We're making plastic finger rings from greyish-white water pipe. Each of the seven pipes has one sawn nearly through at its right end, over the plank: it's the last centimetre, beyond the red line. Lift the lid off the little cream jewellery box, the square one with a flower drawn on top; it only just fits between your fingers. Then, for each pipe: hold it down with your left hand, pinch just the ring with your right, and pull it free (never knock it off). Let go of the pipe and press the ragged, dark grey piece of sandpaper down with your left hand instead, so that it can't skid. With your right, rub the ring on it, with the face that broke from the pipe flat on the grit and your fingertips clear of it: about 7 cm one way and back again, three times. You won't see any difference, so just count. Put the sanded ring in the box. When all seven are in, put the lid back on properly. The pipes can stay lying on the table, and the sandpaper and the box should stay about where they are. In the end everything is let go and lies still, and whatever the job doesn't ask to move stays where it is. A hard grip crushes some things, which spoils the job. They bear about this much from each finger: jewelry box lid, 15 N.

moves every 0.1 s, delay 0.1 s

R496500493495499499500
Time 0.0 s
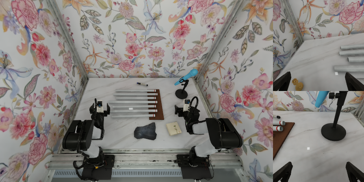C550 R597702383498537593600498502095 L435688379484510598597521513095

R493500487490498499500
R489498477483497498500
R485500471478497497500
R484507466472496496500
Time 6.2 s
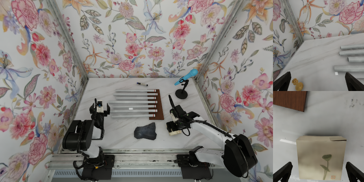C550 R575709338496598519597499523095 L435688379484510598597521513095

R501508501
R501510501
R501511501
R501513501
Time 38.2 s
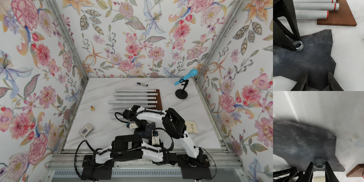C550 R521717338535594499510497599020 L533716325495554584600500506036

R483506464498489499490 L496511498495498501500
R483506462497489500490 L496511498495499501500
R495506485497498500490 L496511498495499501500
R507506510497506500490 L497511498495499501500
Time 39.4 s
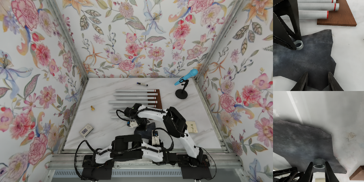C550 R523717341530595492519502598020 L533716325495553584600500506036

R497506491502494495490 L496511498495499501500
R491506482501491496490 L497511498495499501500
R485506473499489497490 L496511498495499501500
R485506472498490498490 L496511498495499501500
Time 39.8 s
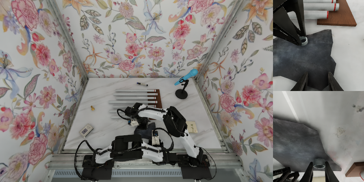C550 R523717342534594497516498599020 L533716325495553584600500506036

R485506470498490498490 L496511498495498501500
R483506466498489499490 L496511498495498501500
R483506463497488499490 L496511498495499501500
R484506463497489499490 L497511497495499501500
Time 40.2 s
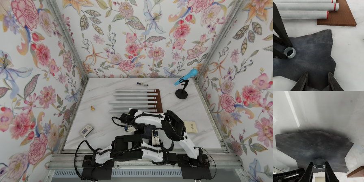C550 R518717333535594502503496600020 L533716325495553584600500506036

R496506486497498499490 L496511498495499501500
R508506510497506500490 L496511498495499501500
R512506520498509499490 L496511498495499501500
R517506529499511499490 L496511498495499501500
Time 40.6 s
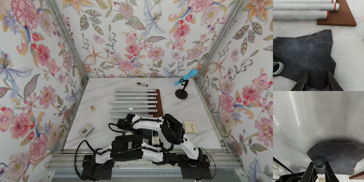C550 R515717327533594501499499600020 L533716325495553584600500506036

R521506533500511498490 L496510498495498501500
R523506535501511497490 L495511497495498502500
R527506537501511496490 L496511497495499502500
R528506537502511496490 L497511498495499501500
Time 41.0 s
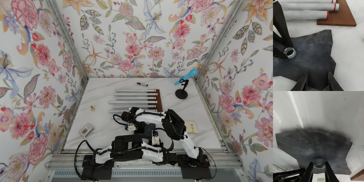C550 R520717336532595495512501599020 L533716325495553585600500506036

R528506534501511496490 L496511498495499501500
R521498522501507496490 L496501499495499501500
R514491512500503496490 L496491500495499501500
R520482509500496501490 L496481500495498501500
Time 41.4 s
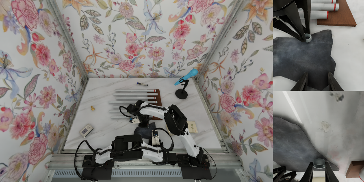C550 R526717345531595492523500597020 L533716325495553585600500506036

R528473510500491507490 L496471500495498501500
R537468511500487511490 L494467495496502501500
R538464514502486516490 L493463490498506501500
R532467514503485517490 L494460487501509500500
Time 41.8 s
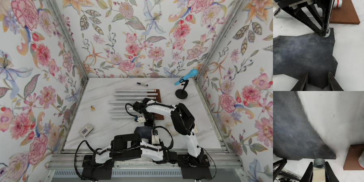C550 R536713346532594491519503598020 L533716324493558581600502507036

R530475507502483517490 L492461485502512500500
R529480503501483516490 L490464484503514500500
R531482500501483516490 L489466485503515499500
R519486501501486513490 L497469491503511497500
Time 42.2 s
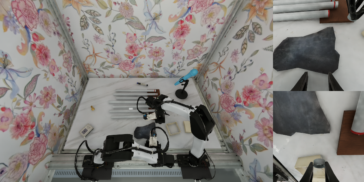C550 R550704348519598495508503600020 L529711320499560580600504498036

R518488498502485514490 L497469492503511496500
R519492495501485514490 L494470493503512496500
R523493491501486514490 L489471492503513497500
R520490495502488513490 L494470493503511496500
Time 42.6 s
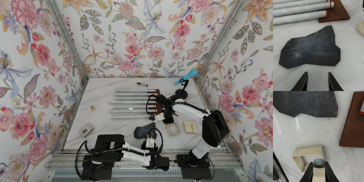C550 R559702347509600496496504600020 L525708316508560580599504487036

R512494497502488513490 L498472495503509495500
R507498496502488512490 L498476497503508496500
R505501496501490510490 L496478498503507497500
R503500497502491509490 L498477499503506496500
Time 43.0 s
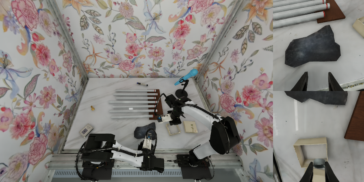C550 R568701344499600497487503599020 L521704314516560578597504477036

R501498499502492509490 L499478499503505496500
R502498500502493508490 L499479499503505496500
R502498500502494508490 L499479499503504496500
R502499499502495507490 L499479499503504496500
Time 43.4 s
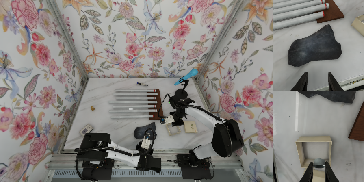C550 R571702343495600496481503598020 L519703314519561577596504473036

R500498499502495507490 L500479500503504496500
R498497500502496506490 L501480500503503496500
R496496502502497505490 L502480501503502496500
R496496502502498504490 L503481501503501496500
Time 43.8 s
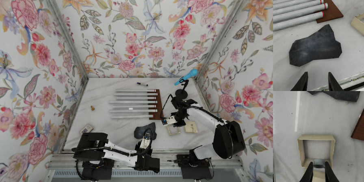C550 R572702342492600496478502598020 L518703313520561577596504471036

R496496502502499504490 L502481501503501496500
R496496502502499504490 L502481501503501496500
R497497502502499503490 L502483501503501496500
R498498501 L502487502503500497500
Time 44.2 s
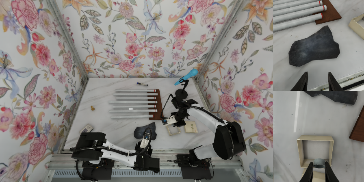C550 R572702342490599497477501597020 L519701313523560576595502470036

L501493502503500499500
L500496502
L501497502
L501498501
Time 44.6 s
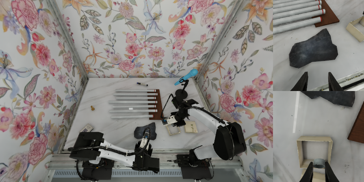C550 R571701342489599498476500597020 L519699313524558577595501470036

L501498501
hold
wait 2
R500505500 L501498505500502500500
R500511500 L501498510499505500500
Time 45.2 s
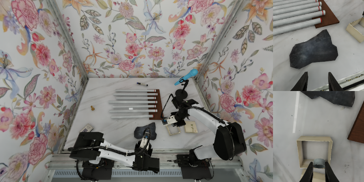C550 R571702342488599498476500597020 L519698313524558578595502469036

R500517501 L501498516499509501500
R499521502 L500501521498512503500
R498523504 L502504521496516504500
R498525505 L506504520495519504500
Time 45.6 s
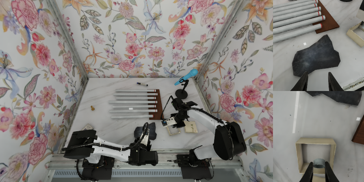C550 R571705341488599498476500597020 L518695319527557578594502466036

R498523505 L509504519495521503500
R498521506 L511503518495522503500
R498514505 L513504517495523503500
R498508505 L513503516495523502500
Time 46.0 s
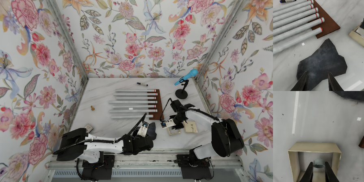C550 R571712341489599497476500597020 L517694328533560572589505455036

R499504503500501500514 L513503515496524501500
R499504502499501500508 L513503514496524501500
R500495501499501499506 L514502513496524500500
R500486500 L515501512496524500500
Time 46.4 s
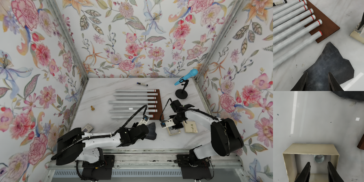C550 R571713343488599499476498597029 L517694338541565564580508440036

R500474500 L516500512496523499500
R499463501 L518498513496523498500
R497463506499501504500 L520497515496523497500
R496467507497502508500 L519497516497523497500
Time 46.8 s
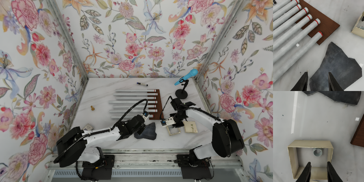C550 R570707344488599499476498597028 L516695345547570554570508429036

R494477511495503514500 L519498515497523497500
R491482514494503518500 L518499515497523497500
R487487519494502522505 L517500514497523497500
R484488522495502525505 L515502514496523498500
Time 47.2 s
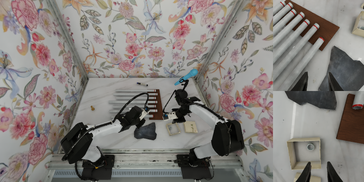C550 R570700349475597499483497598028 L518695353554571545559507419036

R481489525496502527500 L514504513496523498500
R480490527497502529500 L513505513495523498500
R479491530498502530500 L512506513495523498500
R480492532499502530500 L511506513495523498500
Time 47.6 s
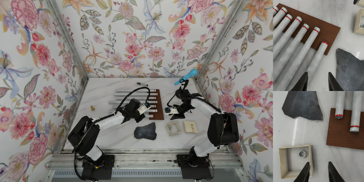C550 R568699355455589495488499599032 L519696360558573536547506412036

R480492533499502531500 L511505513495523498500
R481493533500503531500 L511505513495523498500
R482495533500503531500 L510505513494523498500
R483497532500504530500 L509506512494523498500
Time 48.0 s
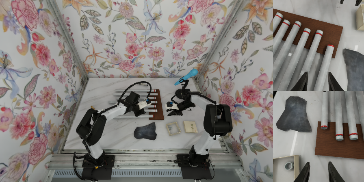C550 R564700365430571495493501600032 L520697370561576524530505405036

R483499532501504529500 L507508510493522498500
R484500531501504528500 L506509508493522498500
R484503528501504525500 L506512504492519498500
R485504525502503521500 L506514500492517497500
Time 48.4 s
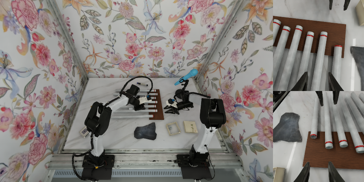C550 R560704373414552497498502600032 L521697379562578513514505401036

R487503519502502516500 L505514495492513496500
R488502514501502511500 L505515492493510495500
R488503510500501507500 L506514491494507495500
R489505506500501505500 L507512493495505494500
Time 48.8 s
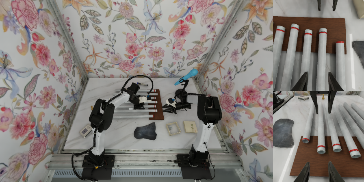C550 R558706378408540500500499600032 L521701380561579505504503400036

R489508502498500504500 L507513493494504494500
R489511499497500503500 L507514493494503494500
R489511499496500503500 L507515493494503494500
R490511499496500503500 L507516494495503494500
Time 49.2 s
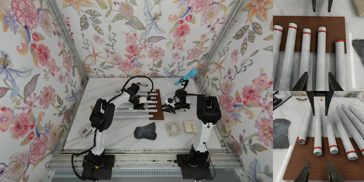C550 R556707379408539502501497600032 L521702380560580504503502400036

R491509499496499503500 L507515493495503494500
R492506498496499503500 L507514493494503494500
R493504498496499503500 L507512493494502494500
R494502498497499503500 L507511493494502494500
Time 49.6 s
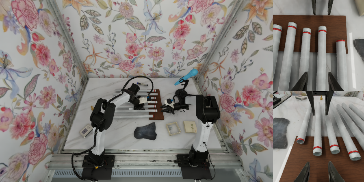C550 R555710379408538502501498600032 L521703380560580504503503400036

R494502498497499502500 L507510493495502494500
R494502497497499502500 L506510492494502494500
R495502498497500502500 L505509493495502495500
R497501499 L505505495496502495500
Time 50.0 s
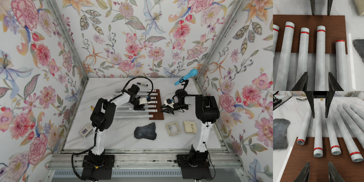C550 R554710379407538501500499600032 L521705379562579502502501400036

L503500497498501496500
L502497499
L501498499
hold
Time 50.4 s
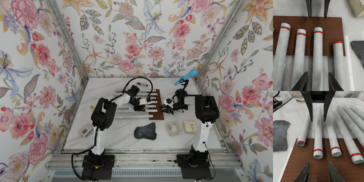C550 R554710379407536501501500600032 L522706378565576499500498400036

hold
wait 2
R498503500 L499504501
R496506500 L499509501
R493508500 L499514501
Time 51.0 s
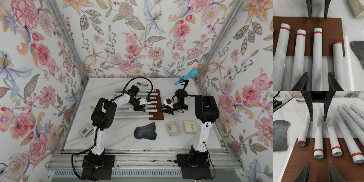C550 R553710379407536501501501600032 L522706378565576499500498400036

R492509501 L500517502
R493507502501499500500 L500517502
R494505503 L500516502
R494503503 L500514502
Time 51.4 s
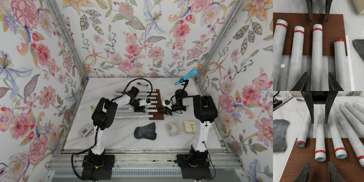C550 R551713378407536500500502600032 L522710378565576498500498400036

R493501503 L500513502
R495500503 L500511502
R494500503 L500508502
R494500503 L500505502
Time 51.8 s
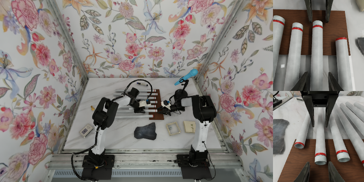C550 R549714378407536499500501600032 L522713378565576499500498400036

R495500502 L500505502
R497499502 L500505501
R500498504 L499505501
R501497504 L499504501
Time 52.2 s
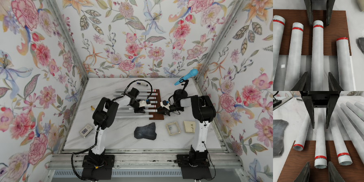C550 R547715378407536499500502600032 L522713378565576499500498400036

R501498503 L499502501
R501498503
R501498503
R501498502
R501498502
R500498502
R500498502
R500498502
R501498502
R500498502
R500498502
R500498502
R501498503 L500501501500501501464
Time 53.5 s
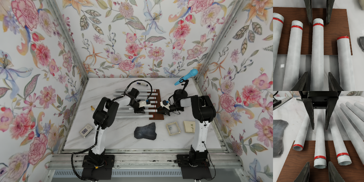C550 R547715378407536499500502600032 L522714378565576499500498400036

R501497503 L500501501500501500464
R501498502501500499467 L500501501500500500480
R500499500500500499467 L500500500500500500480
R500500499500500499480 L500500498500501500480
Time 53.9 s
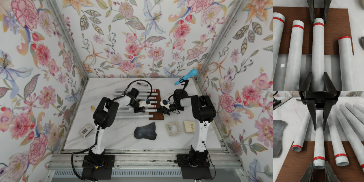C550 R547714379407536499500501600020 L522714379565576499501498400022

R501499500500500499480
R501499500500500499480
R504499500
R507499500
R511499499 L499501499
R515499499 L498501499
